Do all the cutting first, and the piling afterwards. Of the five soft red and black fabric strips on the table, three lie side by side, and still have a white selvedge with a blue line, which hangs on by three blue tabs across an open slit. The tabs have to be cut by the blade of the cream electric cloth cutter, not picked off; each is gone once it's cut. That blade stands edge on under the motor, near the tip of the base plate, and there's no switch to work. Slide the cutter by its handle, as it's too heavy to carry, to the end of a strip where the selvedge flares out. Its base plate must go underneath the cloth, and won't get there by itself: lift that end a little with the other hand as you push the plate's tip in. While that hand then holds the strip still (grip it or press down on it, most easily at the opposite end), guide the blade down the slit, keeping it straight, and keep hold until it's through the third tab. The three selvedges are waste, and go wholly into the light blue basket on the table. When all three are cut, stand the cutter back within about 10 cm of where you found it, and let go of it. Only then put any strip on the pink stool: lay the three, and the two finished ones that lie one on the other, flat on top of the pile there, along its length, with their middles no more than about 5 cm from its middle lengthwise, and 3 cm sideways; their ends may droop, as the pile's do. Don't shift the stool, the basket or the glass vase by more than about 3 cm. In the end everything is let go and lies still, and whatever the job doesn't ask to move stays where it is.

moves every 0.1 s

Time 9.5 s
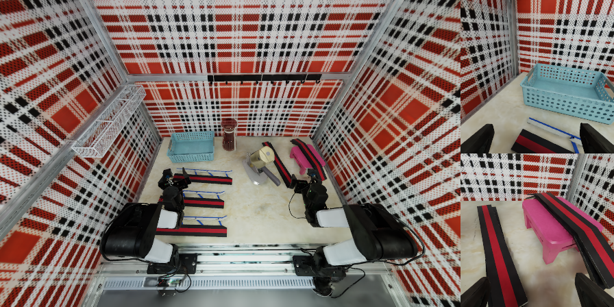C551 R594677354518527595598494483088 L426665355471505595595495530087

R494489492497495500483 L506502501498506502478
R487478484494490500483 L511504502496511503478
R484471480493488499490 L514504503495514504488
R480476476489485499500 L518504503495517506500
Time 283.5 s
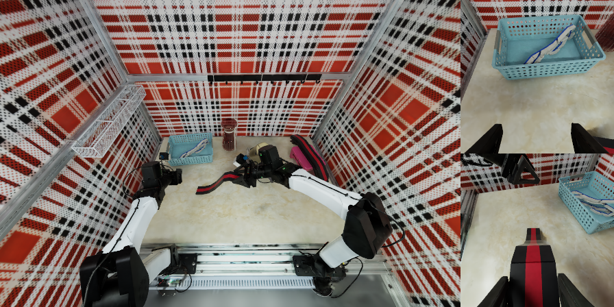C551 R501650338414548514519505598049 L427661354502559581600499499069

R521409494509501519490
R516422494509500517490
R519411495511500518490
R511426493511498515490
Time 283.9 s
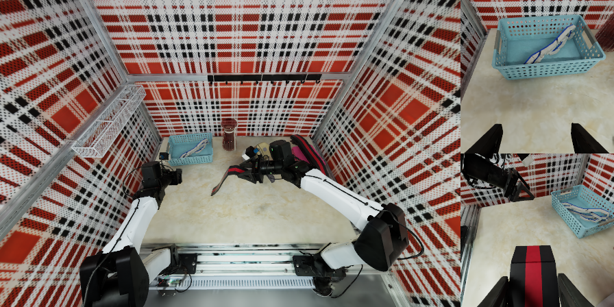C551 R507639338411541519524508597049 L427661354502559581600499499069

R517415493511499517490
R512423493512499515490
R508430492513498514490
R502439490513496512490
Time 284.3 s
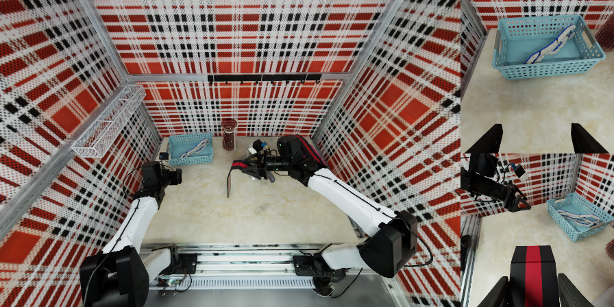C551 R511631339410537522527510596049 L427661354502559581600499499069

R501447490512496511490
R500449491513496510490
R501449492514496510490
R501453493513496509490
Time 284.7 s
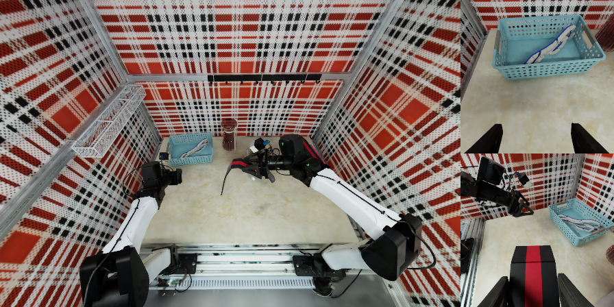C551 R511625337408532521525507597049 L427661354502559581600499499069

R501464495511497507490
R500482499506499504490
R499499502
R499507503
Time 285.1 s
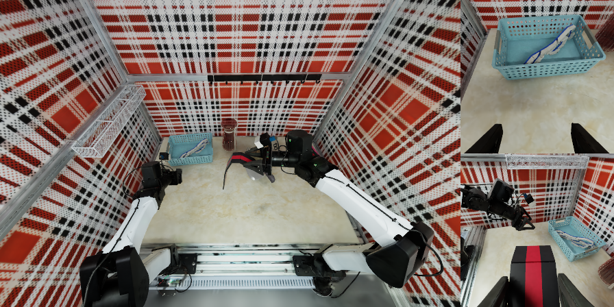C551 R511616336405525521522500598049 L427661354502559581600499499069

R500508503
R500508503
R500508503
R500508503
R500508503
R500508502
R500506501
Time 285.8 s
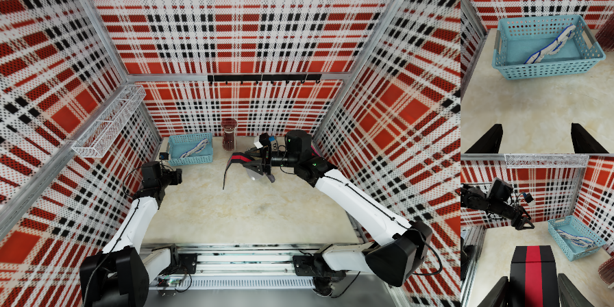C551 R510617336406525522522500597049 L427661354502559581600499499069

R500505501
R500503500
R500503500
R500502499
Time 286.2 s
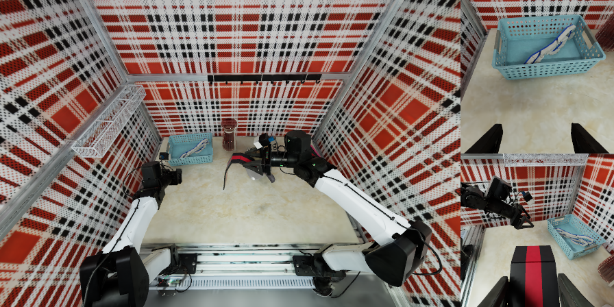C551 R511618337406526522523501597049 L427661354502559581600499499069

hold
hold
hold
R517487493500507500490
R533474487501516500490
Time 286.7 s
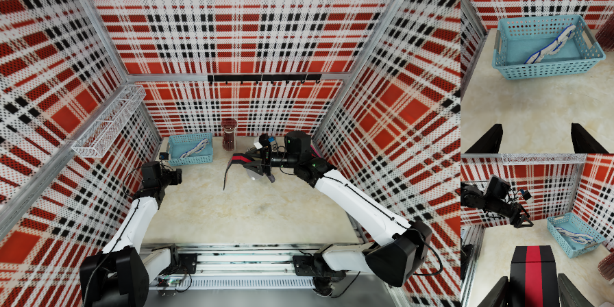C551 R512618336407527524526502597049 L427661354502559581600499499069

R549461481502523501490
R555448477504526502490
R556449479503527502490
R555460483499527501490
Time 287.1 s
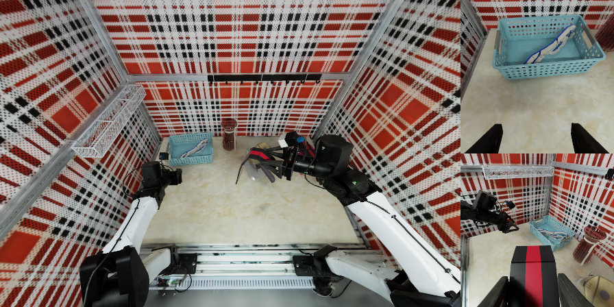C551 R528603329415523548549498587049 L427661354502559581600499499069

R558465489497528501490
R561463490498529501490
R558466493500526501490
R553471495501522501490
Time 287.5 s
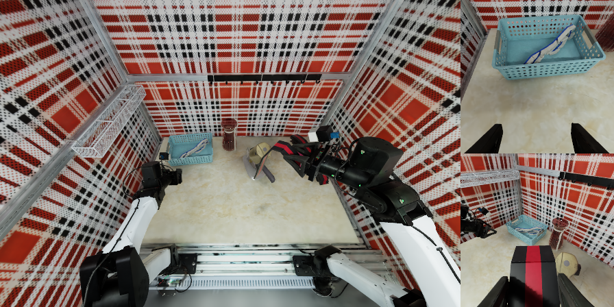C551 R546593327431523569571500570049 L427661354502559581600499499069

R549478498500518500490
R532486498500512500490
R530486500501509500490
R532487502502508501490
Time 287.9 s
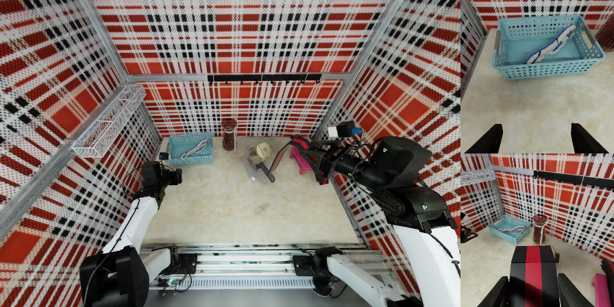C551 R559591329444525579582502557049 L427661354502559581600499499069

R540483505503510501490
R526482501505506500490
R520485502505502499490
R522488506505501499490
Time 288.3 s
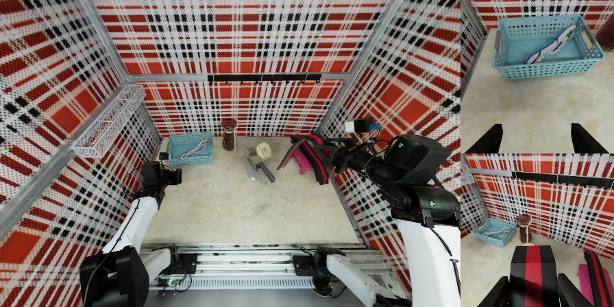C551 R572590332454525585588504547049 L427661354502559581600499499069

R532488512505504499490
R522488508506502498490
R518487509507500497490
R519485511509500497490
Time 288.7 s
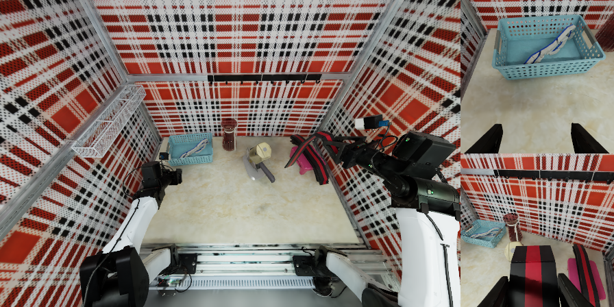C551 R582593337460526588592506540049 L427661354502559581600499499069

R527486517509501497490
R521486514509501496490
R520487515508500496490
R521486515509500495490
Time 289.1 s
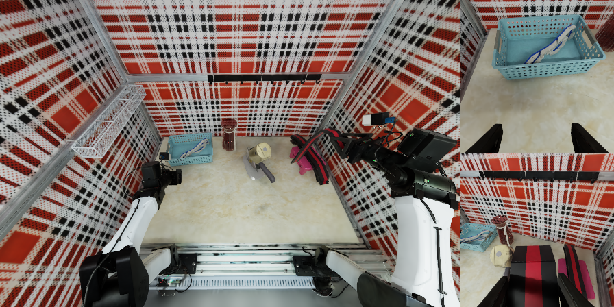C551 R592594343465525590593507535049 L427661354502559581600499499069

R529487519509502495490
R521485515508501495490
R520483515509501495490
R521481516510501495490
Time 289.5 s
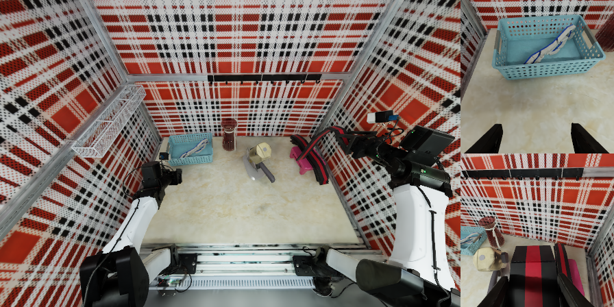C551 R601597350469525592595507530049 L427661354502559581600499499069

R528482521510503495490
R521483516509502495490
R519484520508502495490
R518482524508502495490
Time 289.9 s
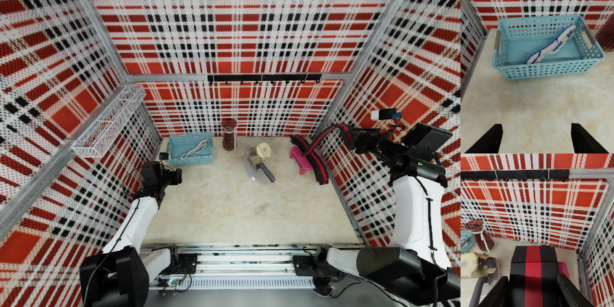C551 R609599356473524593596506527049 L427661354502559581600499499069

R523483531508503495490
R519485524507503496490
R514487527507504496490
R509484531508504496490
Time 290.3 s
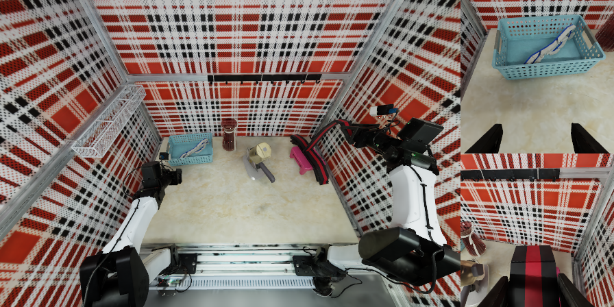C551 R616601365476524594597506523049 L427661354502559581600499499069

R509483539509504496490
R505483531508502496490
R500484532507502497490
R495482534508501496490
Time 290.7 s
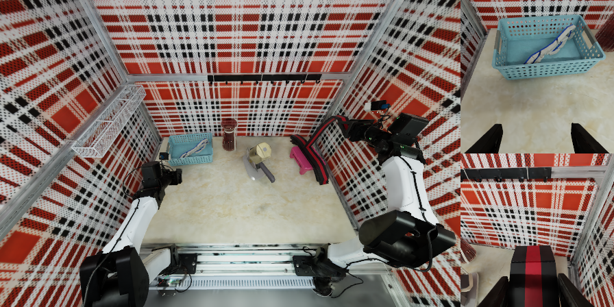C551 R618603376478523595598505521049 L427661354502559581600499499069

R491480541509501496490
R493483531508501497490
R495485532507501497490
R494484534507501497490
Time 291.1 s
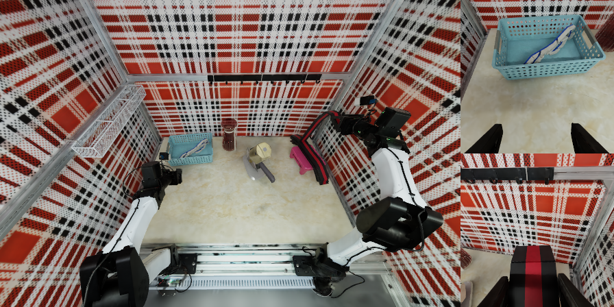C551 R617605387478523595598505521049 L427661354502559581600499499069

R491481542508501497490
R490483532507500497490
R492488532507501498490
R493489533507501498490
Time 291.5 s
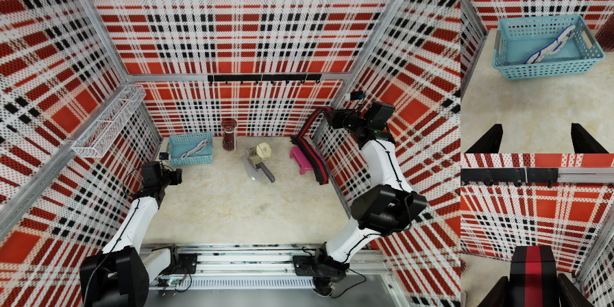C551 R614607398478522595598504522049 L427661354502559581600499499069

R491488539508501498490
R492502526507501498490
R496515509506501498490
R499511498506501498490
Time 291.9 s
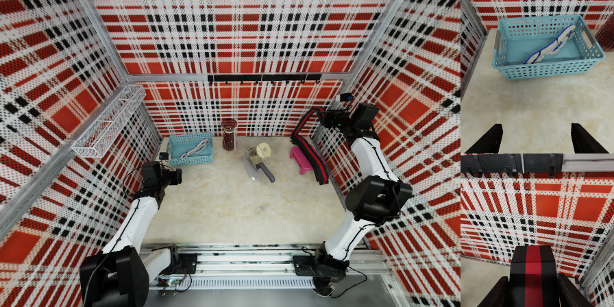C551 R613617406478523595597505522049 L427661354502559581600499499069

R501507488506501497490
R501494481510500496490
R499482481512500495490
R502483478512500495490
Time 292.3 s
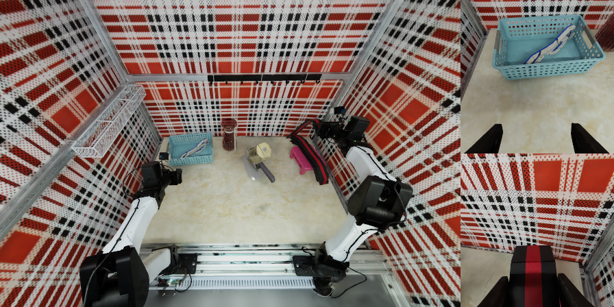C551 R613629402479527594598507520049 L427661354502559581600499499069

R504487476511499494490
R503487479509499495490
R504491477508498495490
R503493475508498494490
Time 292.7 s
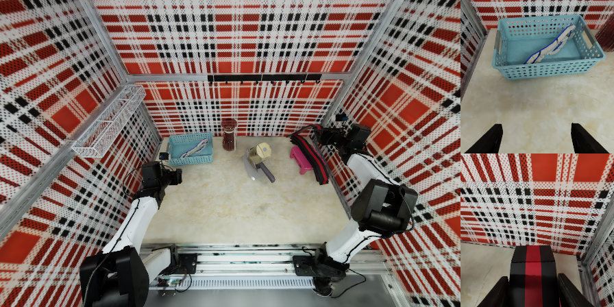C551 R615635396480527594598507519049 L427661354502559581600499499069

R501492476508498494490
R502494476508498494490
R502496475508497494490
R502494479507497494490
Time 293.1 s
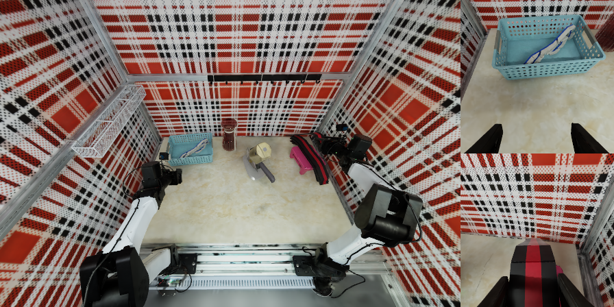C551 R616643388480529594598507519049 L427661354502559581600499499069

R503497477506497494490
R503499477507497493490
R502497479507498494490
R503500478506498494490
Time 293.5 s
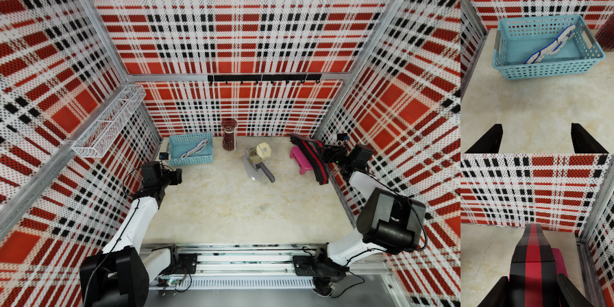C551 R617650380480531593598507519049 L427661354502559581600499499069

R503502478506497494490
R502499480506497494490
R503503479505497494490
R503506478505497493490
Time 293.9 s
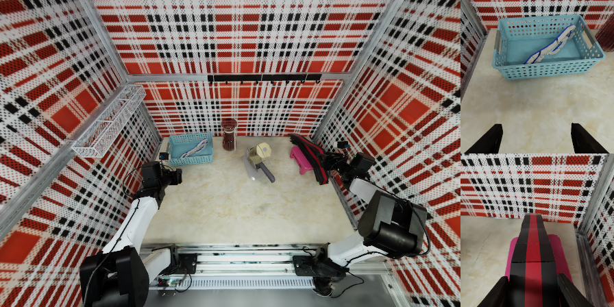C551 R619657373480532593598507518049 L427661354502559581600499499069

R501502481505497494490
R502505482504497494490
R501503484504497494490
R502506483503497494490
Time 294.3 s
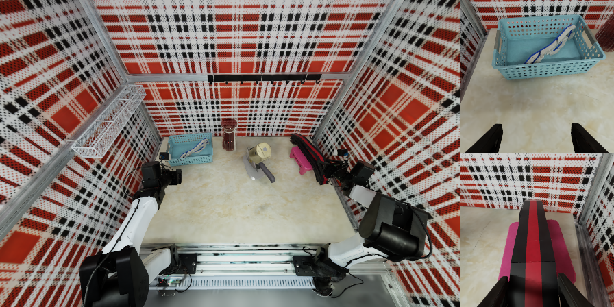C551 R620664367481534592598506518049 L427661354502559581600499499069

R501500488503497494490
R500497491504497494490
R499496492504496495490
R499499491503497495490
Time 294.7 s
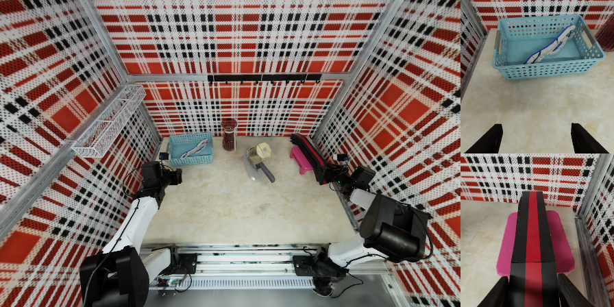C551 R621668364481536591598505518050 L427661354502559581600499499069

R500498492503497496490
R499497493503497496490
R499496494503497496490
R499497494503497496490
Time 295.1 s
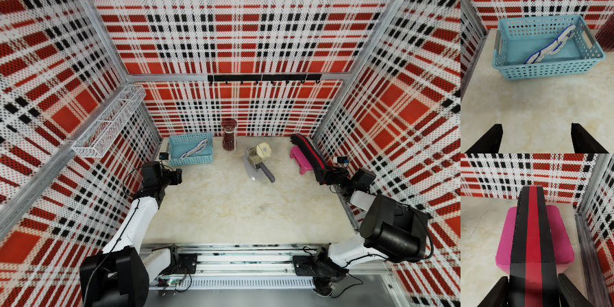C551 R621670362481537591598504519050 L427661354502559581600499499069

R499498494502497496490
R499498494502497497490
R498497496502497497490
R498496497502498498490
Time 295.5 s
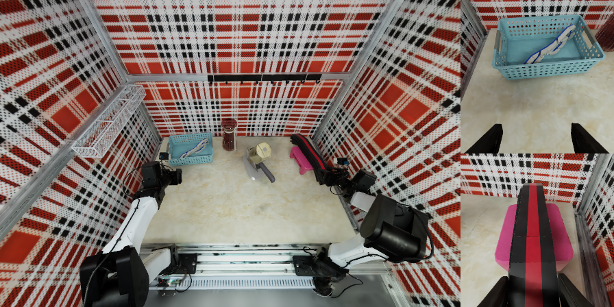C551 R622671361481537591598503519050 L427661354502559581600499499069

R497496498502498498490
R497496498502498498490
R497496498502498498490
R497496498502498498490
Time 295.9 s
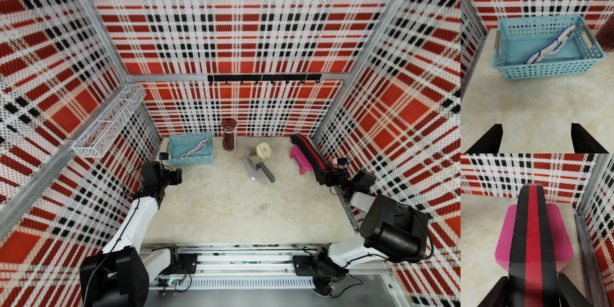C551 R622671360481536591598502519050 L427661354502559581600499499069

R498496498
R498495499
R498495500
R499497500
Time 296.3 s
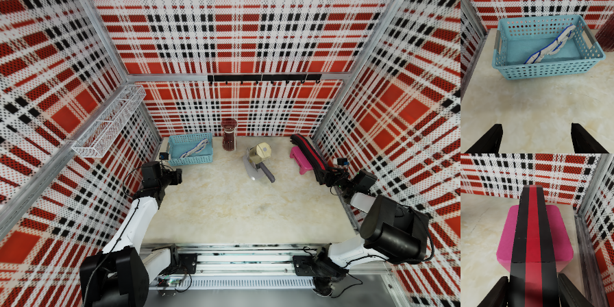C551 R621670360481536591598501521050 L427661354502559581600499499069

R499498500
hold
hold
hold
hold
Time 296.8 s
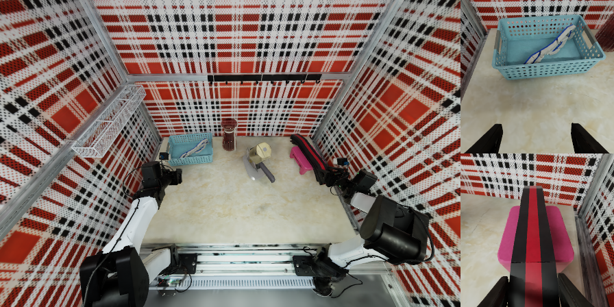C551 R621670360480535591598500521050 L427661354502559581600499499069

R500500500499500500524
R500500500500500500524
R500500500499500500517
hold
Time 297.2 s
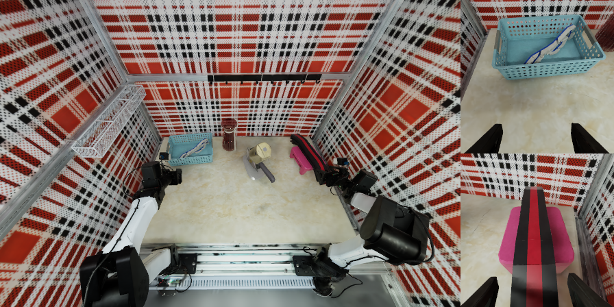C551 R621669360480535591598500522072 L427661354502559581600499499069

hold
hold
hold
R502499501
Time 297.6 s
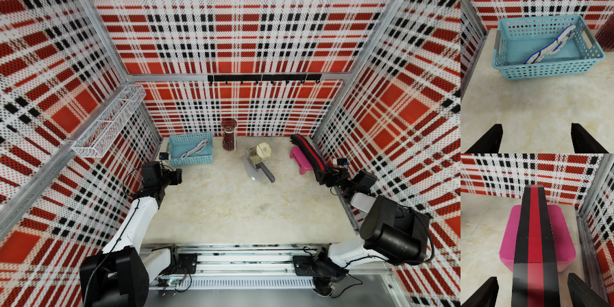C551 R621670360479536591598501522072 L427661354502559581600499499069

R505492489
R508485476
R508484475
R504487470
